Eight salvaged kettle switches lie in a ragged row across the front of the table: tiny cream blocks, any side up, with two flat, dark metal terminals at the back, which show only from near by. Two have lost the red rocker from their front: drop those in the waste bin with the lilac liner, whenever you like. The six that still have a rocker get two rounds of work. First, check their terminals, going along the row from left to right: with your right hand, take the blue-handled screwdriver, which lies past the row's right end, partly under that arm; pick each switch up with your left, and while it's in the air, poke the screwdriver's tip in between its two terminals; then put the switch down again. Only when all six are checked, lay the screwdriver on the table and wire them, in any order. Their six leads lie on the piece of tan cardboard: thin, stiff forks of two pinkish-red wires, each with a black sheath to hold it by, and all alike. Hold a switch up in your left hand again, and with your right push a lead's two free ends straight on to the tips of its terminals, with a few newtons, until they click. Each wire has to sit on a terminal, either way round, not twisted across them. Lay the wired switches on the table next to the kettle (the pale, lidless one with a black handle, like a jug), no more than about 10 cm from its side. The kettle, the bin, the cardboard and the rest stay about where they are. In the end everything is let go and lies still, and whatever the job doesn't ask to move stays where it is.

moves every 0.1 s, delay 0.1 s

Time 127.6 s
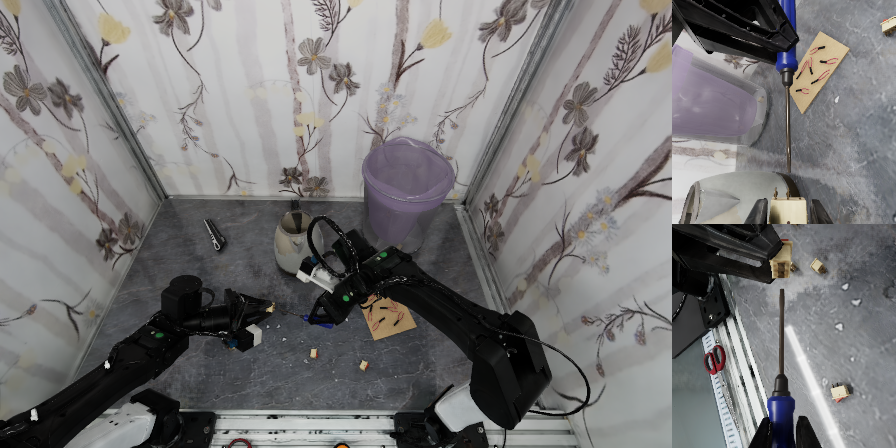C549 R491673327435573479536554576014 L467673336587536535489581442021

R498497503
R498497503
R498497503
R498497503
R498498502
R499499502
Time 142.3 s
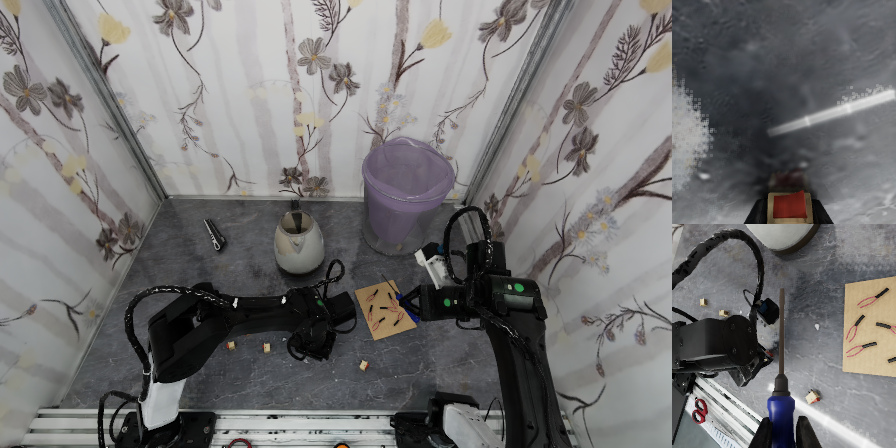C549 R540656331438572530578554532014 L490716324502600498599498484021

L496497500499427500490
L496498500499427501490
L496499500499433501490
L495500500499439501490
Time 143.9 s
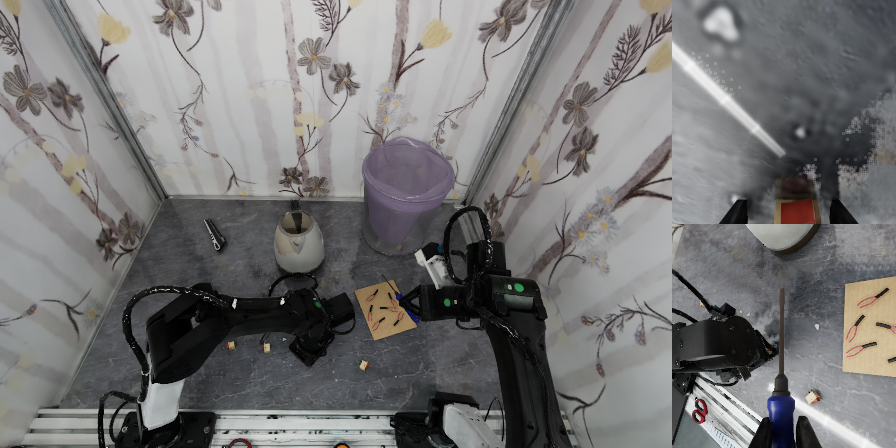C549 R540656331438572530578554532014 L490717322502600500563499578042

L499497502
L499497502
L498484502
L498471501500501501500
L501469500497520497500
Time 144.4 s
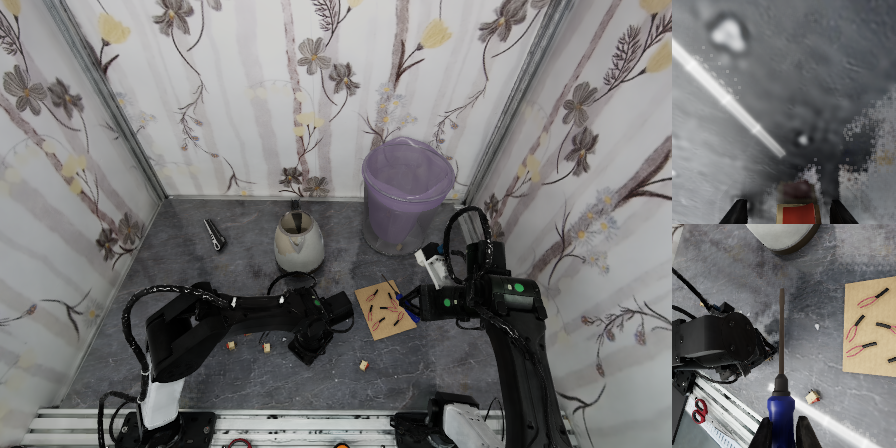C549 R540656331438572530578554532014 L488715323499600498563502578042

L505469501494538492500
L505474501492553488500
L505479499491561485500
L507480496492565481500
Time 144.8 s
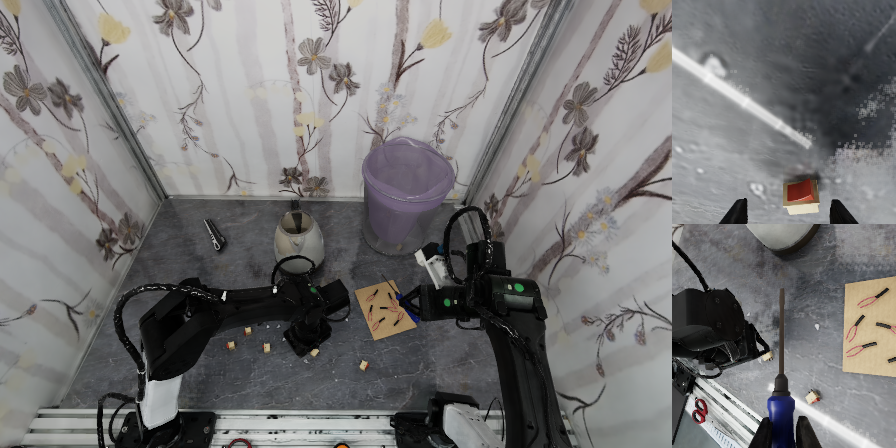C549 R540656331438572530578554532014 L486711325504599489589501545042

L509479495494567478500
L511478496496567474500
L512476497498567471500
L512476499500567468500
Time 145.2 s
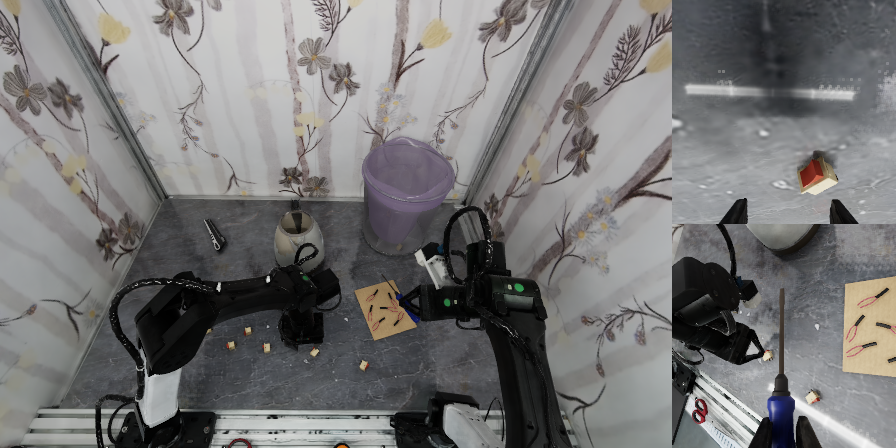C549 R540656331438572530578554532014 L485709326511597477599488495042

L512476499502566466500
L512476500505565463500
L512475500507564461500
L511475500509562459500
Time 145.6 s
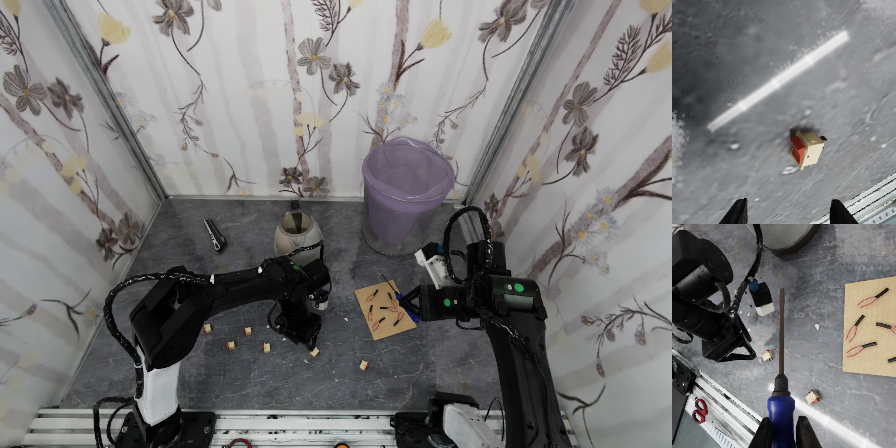C549 R540656331438572530578554532014 L485707327521592467574463444042

L510477499511561458500
L509479498513560456500
L507481497515559455500
L506483497518557453500
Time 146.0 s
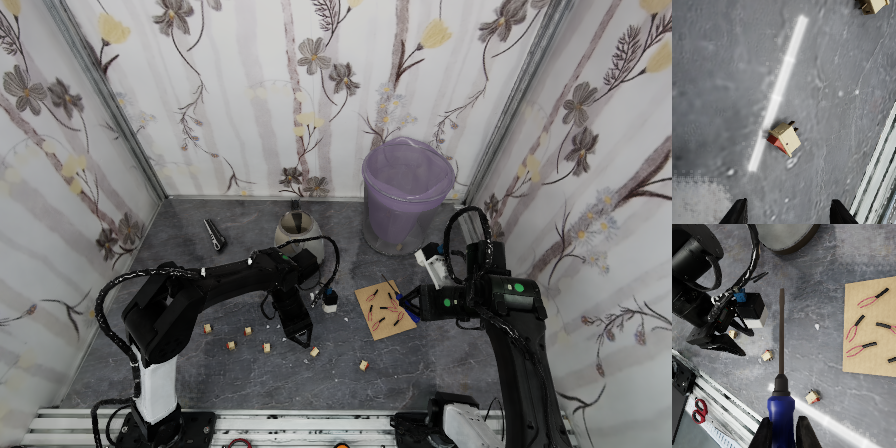C549 R540656331438572530578554532014 L485704329532585459519452414042

L507484499521555451500
L509486500524553450500
L511487501527551448500
L511498501522539458500
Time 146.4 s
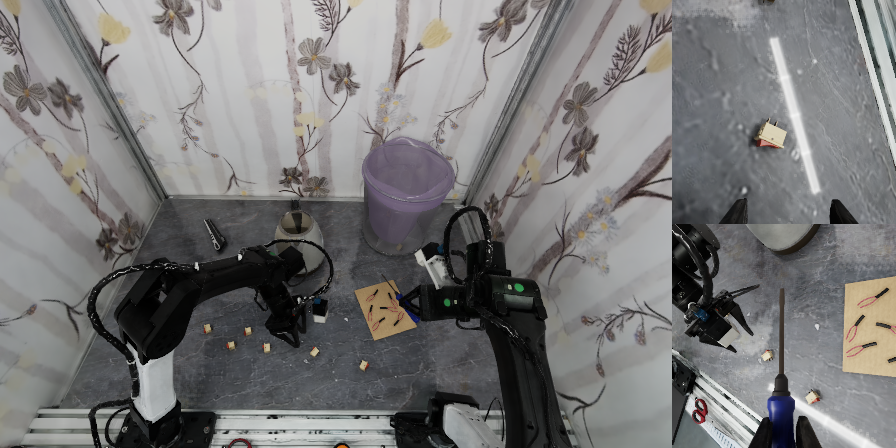C549 R540656331438572530578554532014 L484704329543578454461470413042

L511508501516527468500
L513505502511517478500
L513501501506510484500
L513498500503506488500
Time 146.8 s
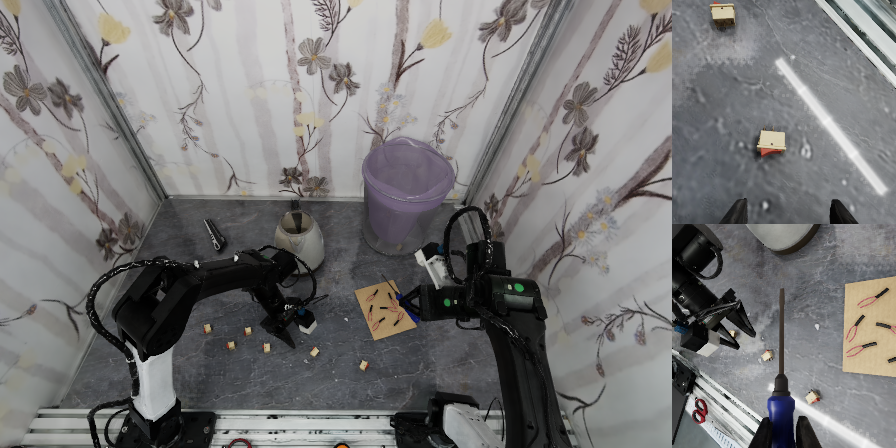C549 R540656331438572530578554532014 L484706330548575454439491421042

L511497498501504490500
L510498497500503492500
L509497497499503493500
L508497497499502494500
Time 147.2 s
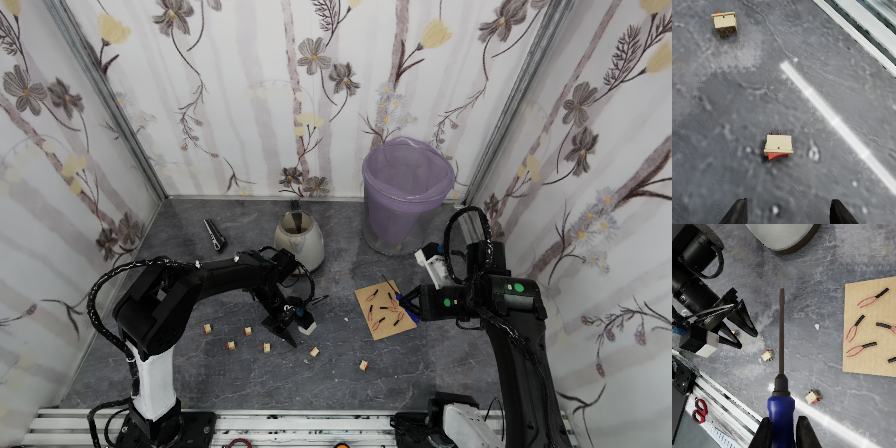C549 R540656331438572530578554532014 L486705330551573454437495422042

L506498498499502496500
L505499498
L503500498
hold
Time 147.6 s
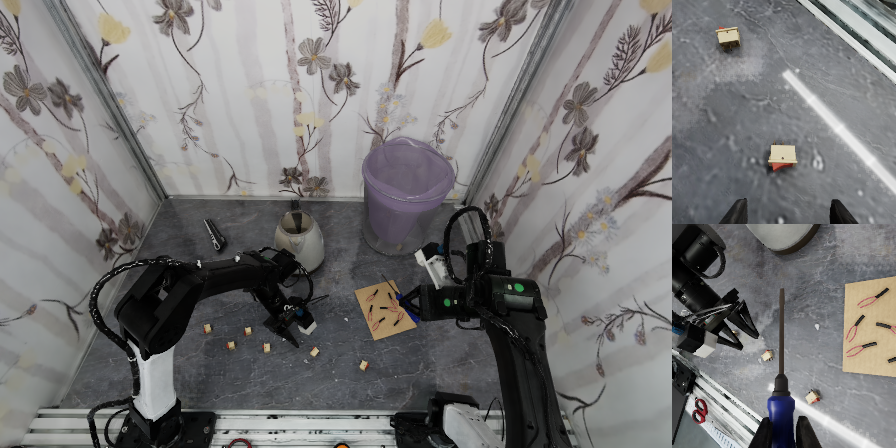C549 R540656331438572530578554532014 L487705330553571453437496423042

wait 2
L505504498500502500500
L511508495500504500500
L514513492500504500500
L515513492
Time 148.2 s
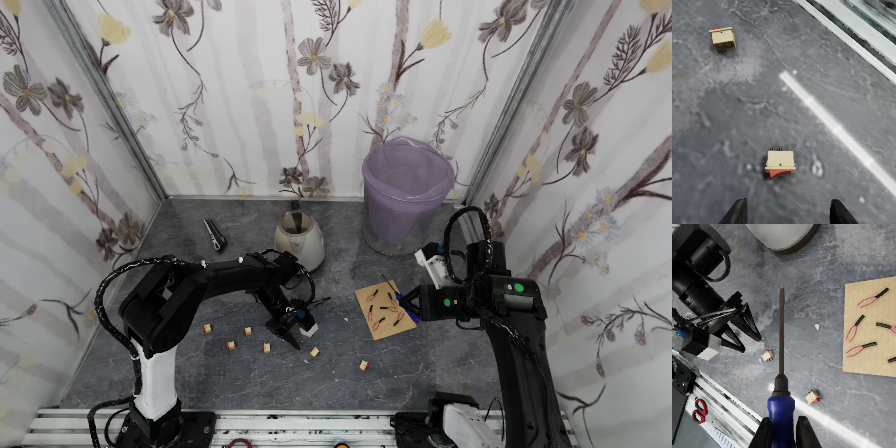C549 R540656331438572530578554532014 L488708327551570450434494425042

L513508497
L509508498
L506510496
L505511494
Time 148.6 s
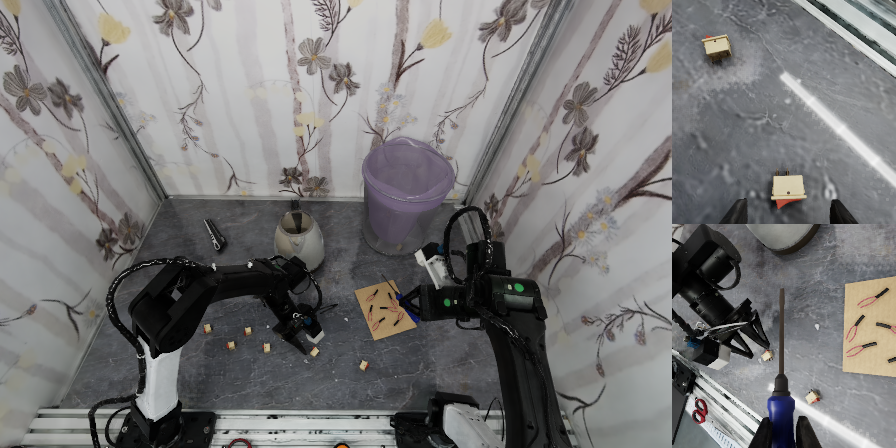C549 R540656331438572530578554532014 L492711326551571451433497426042

L505511494
L505508496
L504508497
L504508496
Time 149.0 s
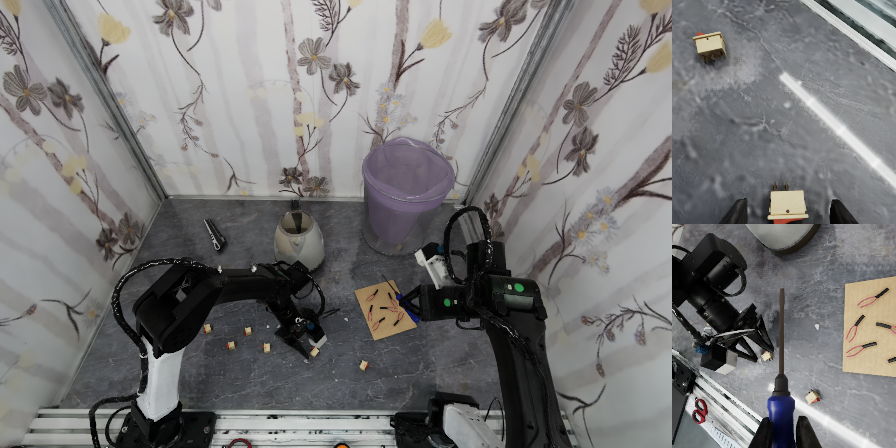C549 R540656331438572530578554532014 L493713325551571451433497426042

L503508496
L502506496
L501503498
L500502498
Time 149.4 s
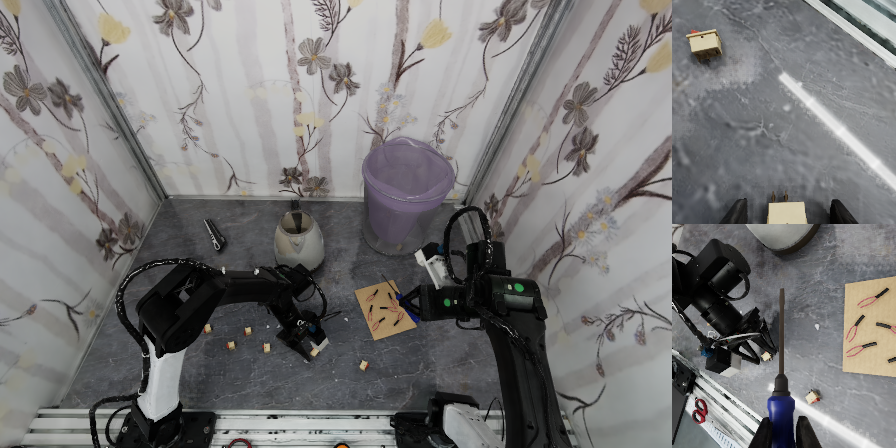C549 R540656331438572530578554532014 L494714324551571451433497426042

L499502498
L499502498
L499501498
L500501499500499501460
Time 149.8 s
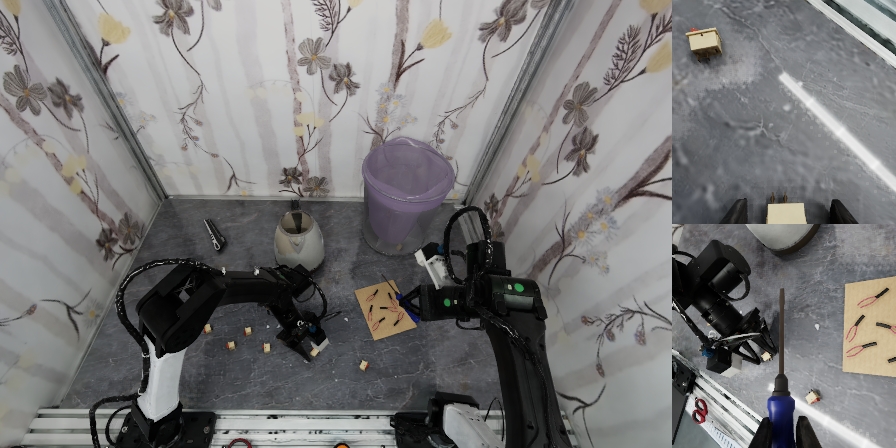C549 R540656331438572530578554532014 L494714324551570451434496425031

L500500500500499501460
L500500500501500501480
L499500501501500501481
L499500501501500500481
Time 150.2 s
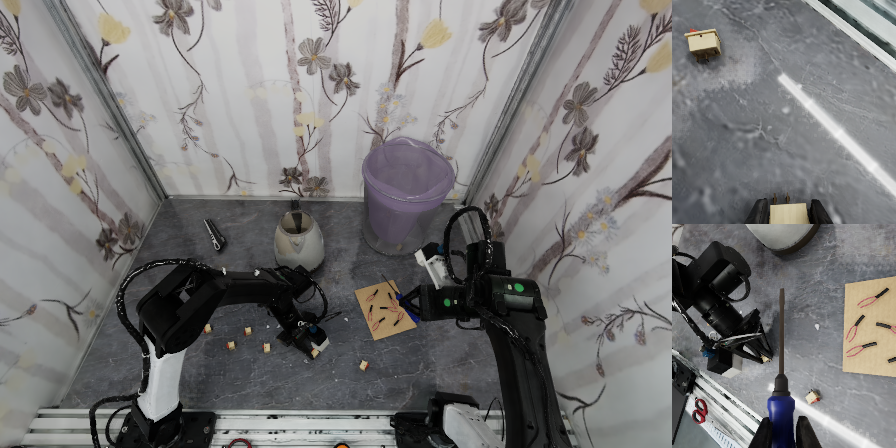C549 R540657330438572530578554532014 L494714323551570450434495425021

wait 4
R493505499500497499490 L499487503
R486509498501494499490 L498474504
R479516498503490498490 L496458512506498493490
R477518499505490498490 L495444520511498484490
R474520502508489497490 L493442530519497473490
